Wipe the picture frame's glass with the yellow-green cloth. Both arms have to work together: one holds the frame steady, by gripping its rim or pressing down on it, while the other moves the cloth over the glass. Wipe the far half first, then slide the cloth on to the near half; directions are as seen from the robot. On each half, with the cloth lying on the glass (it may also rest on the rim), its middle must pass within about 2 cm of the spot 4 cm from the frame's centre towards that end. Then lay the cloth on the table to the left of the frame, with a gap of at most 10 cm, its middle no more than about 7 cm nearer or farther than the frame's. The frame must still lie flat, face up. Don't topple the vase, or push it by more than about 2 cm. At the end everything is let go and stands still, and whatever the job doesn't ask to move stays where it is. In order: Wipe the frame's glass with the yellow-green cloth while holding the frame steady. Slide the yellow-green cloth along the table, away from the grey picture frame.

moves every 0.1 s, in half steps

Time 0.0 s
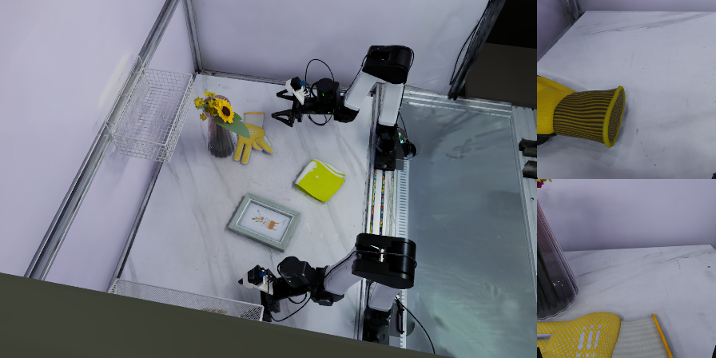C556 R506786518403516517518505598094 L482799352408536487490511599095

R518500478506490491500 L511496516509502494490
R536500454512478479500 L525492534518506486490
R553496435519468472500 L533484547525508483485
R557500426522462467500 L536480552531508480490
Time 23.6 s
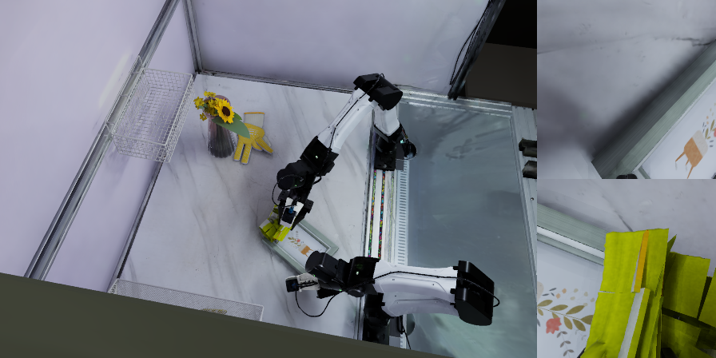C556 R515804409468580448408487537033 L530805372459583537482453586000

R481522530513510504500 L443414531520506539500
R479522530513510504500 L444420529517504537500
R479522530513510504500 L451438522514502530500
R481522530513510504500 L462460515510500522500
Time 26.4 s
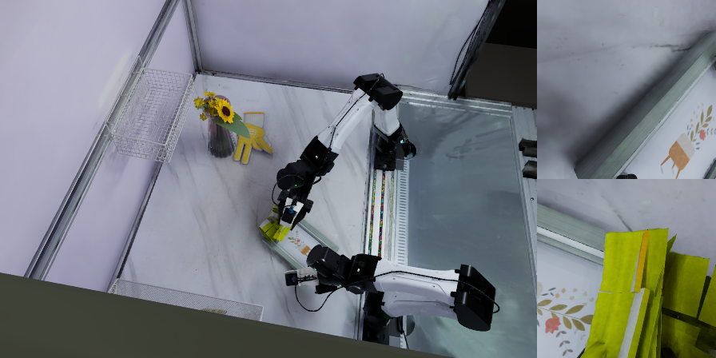C556 R515804409468580449408487537033 L529803374455581537487453587000

R479522530513512504500 L511532496
R479522530513510504500 L513532495
R481522530513510504500 L513532493
R481522530513510504500 L517534491
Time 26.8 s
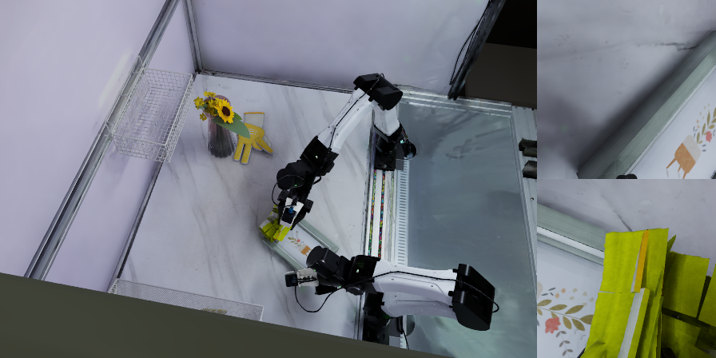C556 R515804409468580449408487537033 L529805374455581537487453587000

R481522530513510504500 L520534488
R481522530513510504500 L520532488
R481522530513510504500 L520532488
R481522530513510504500 L520528488
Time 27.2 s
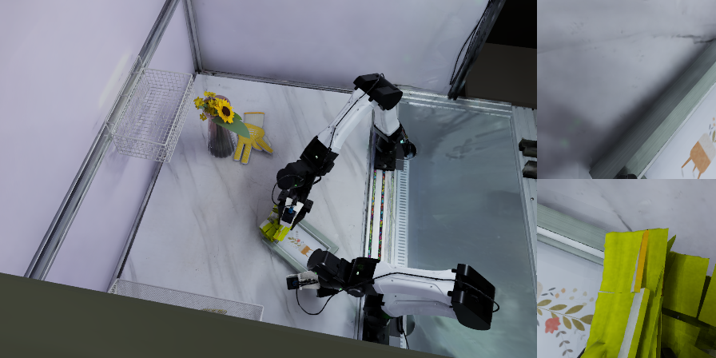C556 R515804409468580449408487537033 L530808373456582536486454588000

R481522530513510504500 L518528488
R481522530513510504500 L517524491
R481522530513510504500 L517524493
R481522530513510504500 L519524494497502494500
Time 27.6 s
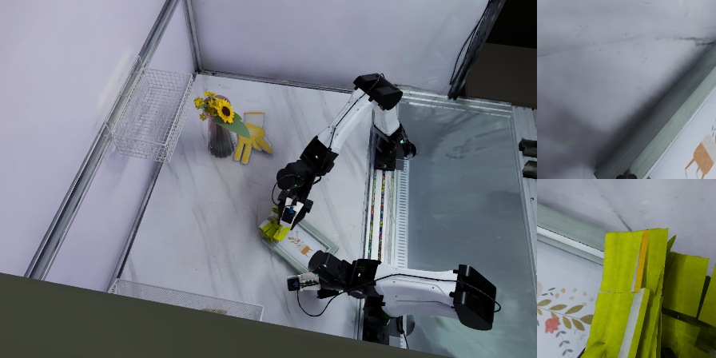C556 R515804409468580449408487537033 L530808372455582536486454588000

R481522530513510504500 L519524494497502494500
R481522530513510504500 L519524494499502494500
R481522530513510504500 L519524494499502492500
R481522530513510504500 L517520495496502491500
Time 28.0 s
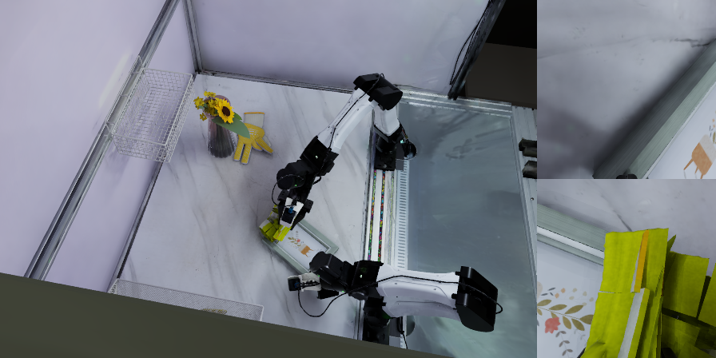C556 R514804409468580449408487537033 L530808372453580537488452587000

R481522530513510504500 L517520495496502491500
R481522530513510504500 L517520493496500491500
R481522530513510504500 L517520493496500491500
R481522530513510504500 L517518493496500489500
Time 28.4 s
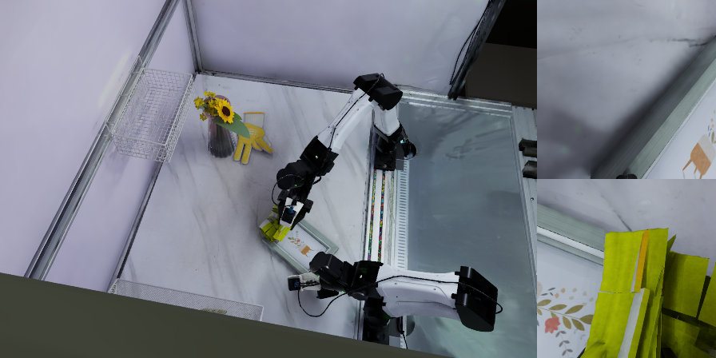C556 R514804409468580449408487537033 L530808372453580538489452587000

R481522530513510504500 L517518493496500491500
R481522530513510504500 L517516493496500491500
R481522530513510504500 L517516493496500491500
R481522530513510504500 L517516493496500491500
R481522530513510504500 L517516493496500491500
R481522530513510504500 L517516493496500491500
R481522530513510504500 L517516493496500491500
R481522530513510504500 L515516495496500491500
R481522530513510504500 L515516495496500491500
R481522530513510504500 L517516493496500491500
R468522535515512503500 L509516502497500493500
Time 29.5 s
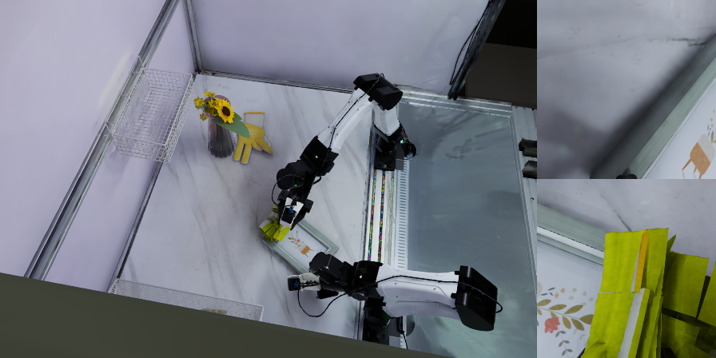C556 R514804409468580449408487537033 L530808372453579538489452587000

R455522541515512505500 L500518512499500494500
R438520548516512507500 L488518523502498498500
R423522553516510511500 L475518529502496502500
R413522555517510513500 L465516529501492504500
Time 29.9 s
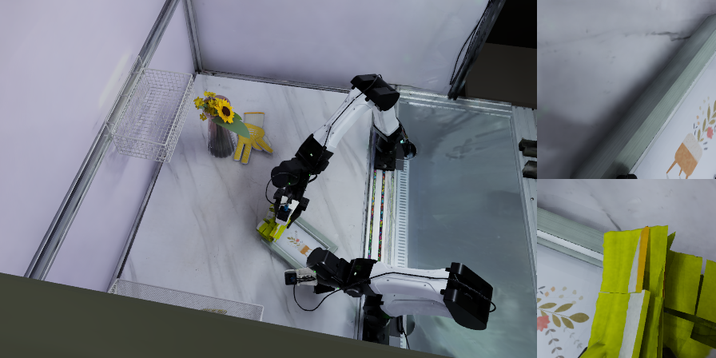C556 R511804411470580448407490537032 L528809378456578544492448585000

R403522559517512515500 L457514529501490508500
R402522563518512517500 L450510526500486510500
R500500500500500500500 L500500500500500500500
R500500500500500500500 L500500500
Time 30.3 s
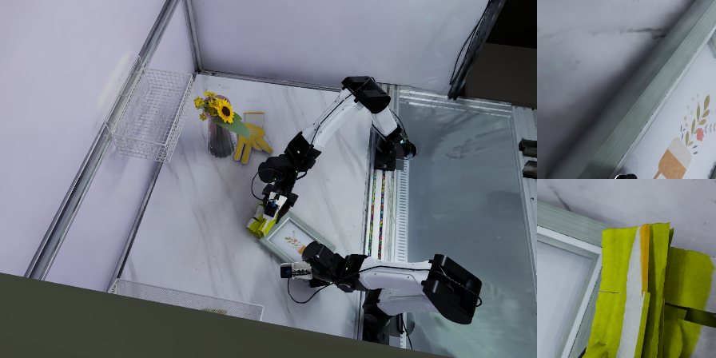C556 R504807416471582450408490539032 L527811383458578547494446584000

R508500499 L512500488
R496498503503502506500 L505498495
R494498503503504506500 L496494499
R494498503503504506500 L496494499
